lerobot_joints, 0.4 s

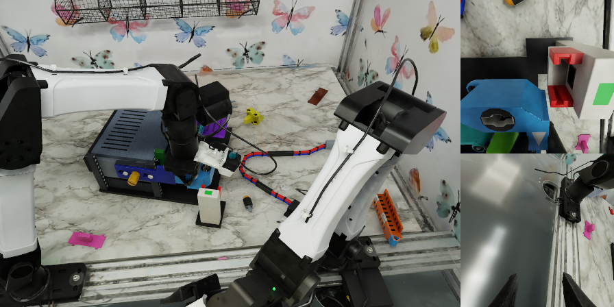R joints 126 81 26 12 36 -6, -112 15 91, 12 83 -54, 87 17 47, 50. L joints -61 112 91 -69 0 43, 177 -19 110, 1 1 -100, -96 27 -1, 17. Camera -307 -70 685, 69 -6 -72, -10 -100 -1
{"right_j1.pos": 126.0, "right_j2.pos": 81.1, "right_j3.pos": 26.2, "right_j4.pos": 12.2, "right_j5.pos": 36.1, "right_j6.pos": -5.7, "right_grip.pos": 52, "left_j1.pos": -61.3, "left_j2.pos": 111.7, "left_j3.pos": 91.1, "left_j4.pos": -69.3, "left_j5.pos": -0.1, "left_j6.pos": 43.3, "left_grip.pos": 18}

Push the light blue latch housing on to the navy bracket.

{"right_j1.pos": 126.0, "right_j2.pos": 81.1, "right_j3.pos": 26.2, "right_j4.pos": 12.2, "right_j5.pos": 36.1, "right_j6.pos": -5.7, "right_grip.pos": 52, "left_j1.pos": -59.0, "left_j2.pos": 108.7, "left_j3.pos": 86.8, "left_j4.pos": -69.0, "left_j5.pos": -0.8, "left_j6.pos": 45.6, "left_grip.pos": 0}
